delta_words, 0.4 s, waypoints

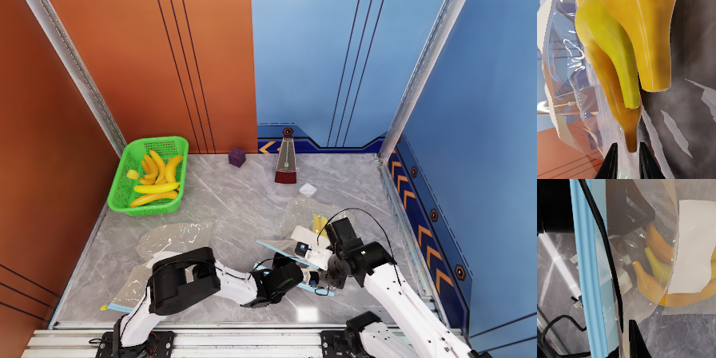R 159 764 310, -19 94 29, 40 -20 90, 7. L 65 856 400, 32 43 85, -15 90 -40, 19. Camera 880, 0 76 65, 100 0 0

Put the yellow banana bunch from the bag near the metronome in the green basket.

R right 0 close 7 L right 7 down 6 away 12 cw 1 tipleft 1 close 1
